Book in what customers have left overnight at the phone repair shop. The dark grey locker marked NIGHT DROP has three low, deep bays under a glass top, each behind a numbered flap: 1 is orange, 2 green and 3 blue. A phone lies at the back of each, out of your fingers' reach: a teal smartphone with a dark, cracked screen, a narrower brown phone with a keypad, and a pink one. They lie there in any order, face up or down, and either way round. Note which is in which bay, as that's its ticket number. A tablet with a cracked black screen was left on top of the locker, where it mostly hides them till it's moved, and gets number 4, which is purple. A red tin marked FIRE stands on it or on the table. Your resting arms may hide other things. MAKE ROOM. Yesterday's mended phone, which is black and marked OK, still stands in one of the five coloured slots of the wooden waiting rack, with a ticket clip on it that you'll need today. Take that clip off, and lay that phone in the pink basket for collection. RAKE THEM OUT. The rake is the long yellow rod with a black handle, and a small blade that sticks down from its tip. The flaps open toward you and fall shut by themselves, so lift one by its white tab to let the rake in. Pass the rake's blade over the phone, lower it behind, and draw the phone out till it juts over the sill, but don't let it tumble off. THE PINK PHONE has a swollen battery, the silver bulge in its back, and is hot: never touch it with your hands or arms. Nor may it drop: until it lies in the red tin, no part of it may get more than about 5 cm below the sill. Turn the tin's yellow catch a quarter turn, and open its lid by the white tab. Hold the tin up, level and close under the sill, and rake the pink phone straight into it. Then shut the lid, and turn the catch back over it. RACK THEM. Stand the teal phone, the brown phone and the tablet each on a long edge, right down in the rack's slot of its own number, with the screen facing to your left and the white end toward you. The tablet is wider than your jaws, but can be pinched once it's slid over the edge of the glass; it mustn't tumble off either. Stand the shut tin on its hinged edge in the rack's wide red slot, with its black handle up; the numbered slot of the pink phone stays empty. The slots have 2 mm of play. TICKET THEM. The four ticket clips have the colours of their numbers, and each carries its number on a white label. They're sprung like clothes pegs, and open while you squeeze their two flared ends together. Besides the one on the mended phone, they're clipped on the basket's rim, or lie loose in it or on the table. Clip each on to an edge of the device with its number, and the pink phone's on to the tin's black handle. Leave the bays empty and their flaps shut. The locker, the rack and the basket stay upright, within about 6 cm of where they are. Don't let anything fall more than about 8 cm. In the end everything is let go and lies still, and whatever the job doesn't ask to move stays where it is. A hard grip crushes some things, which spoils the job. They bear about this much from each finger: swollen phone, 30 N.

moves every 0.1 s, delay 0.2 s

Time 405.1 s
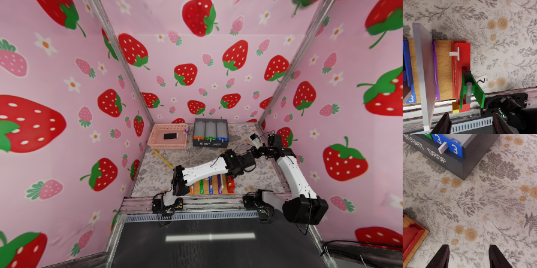C551 R590674359466577555586501552045 L552671319525594522597474500050

L479495529504502498500
L482493530506503497500
L483495530506504498500
L475501534506504500500
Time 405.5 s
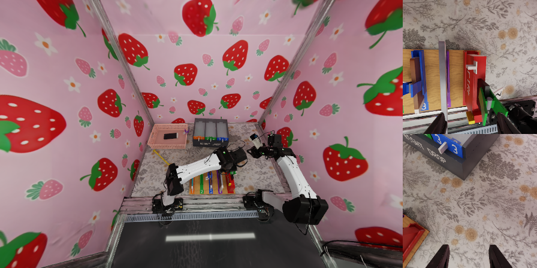C551 R590674359466577555586501552045 L544671327525593525596474501056

L481499529505503500500
L481498530506504499500
L481497530507505499500
L475499534507505500500
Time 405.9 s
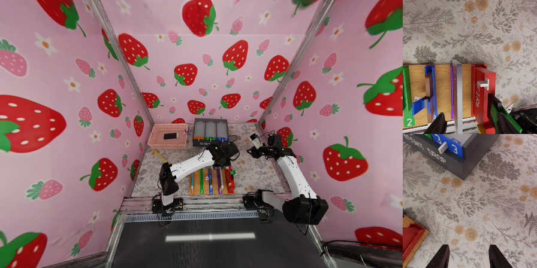C551 R590674359466577555586501552045 L536672335525593528597474500056

L481497529506504500500
L481497530506504500500
L480498530506505500500
L475500534507505501500
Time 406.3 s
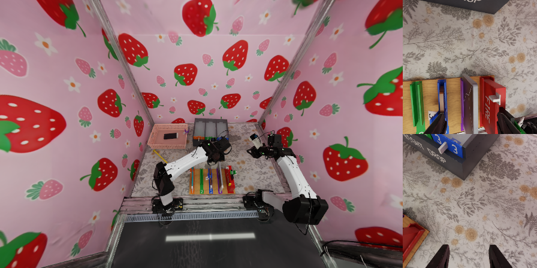C551 R590674359466577555586501552045 L529672344525591532597474497056

L480498528506504501500
L481497528507504501500
L480497530507505501500
L474498535508504502500
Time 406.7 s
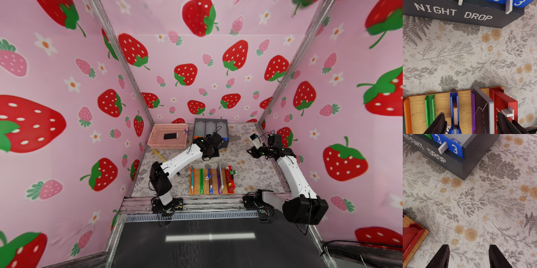C551 R590674359466577555586501552045 L521672352525590536597475495056

L480498529506503501500
L481497528507504501500
L480497530507505502500
L474498535508505503500
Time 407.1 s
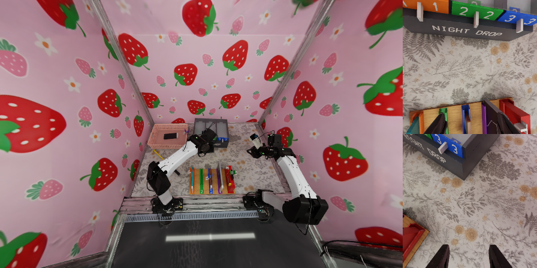C551 R590674359466577555586501552045 L514673360523589540597477494056

L479497529507503502500
L480498528507504503500
L479498530508504503500
L475498536508504503500
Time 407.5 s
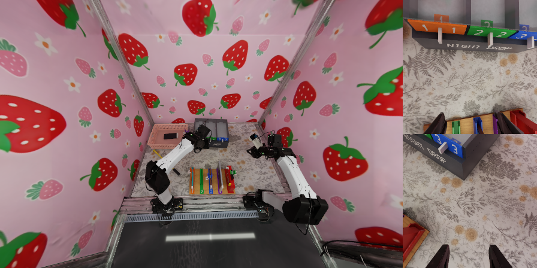C551 R590674359466577555586501552045 L506673368521587544598480492056

L479499530507503503500
L480500530507503504500
L480502533507504505500
L475503538507504505500
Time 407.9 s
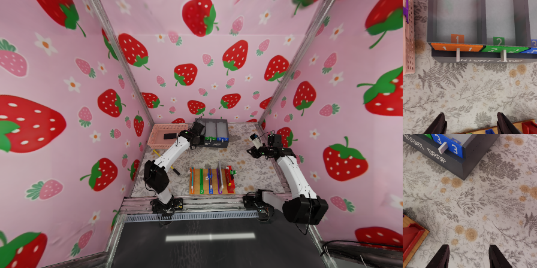C551 R590674359466577555586501552045 L498671376520585549598483491056

L479505533505503505500
L480505534505503505500
L481503537506503506500
L476500544508503506500
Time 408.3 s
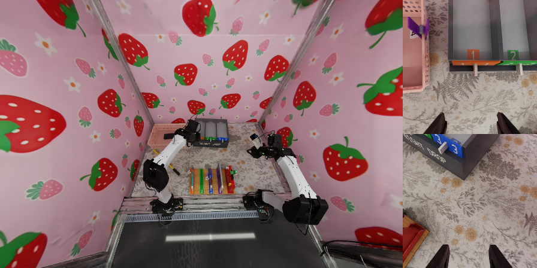C551 R590674359466577555586501552045 L490672383516584552599487490056

L481498537508502504500
L480498537508502505500
L479498539508503506500
L475500546508502507500
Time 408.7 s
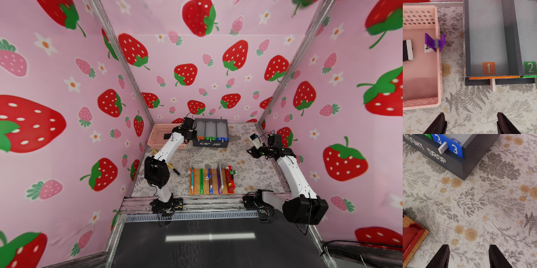C551 R590674359466577555586501552045 L483673391513582556599492489056

L478501538507502506500
L480507537506502506500
L482511538506502506500
L481515543506501506500
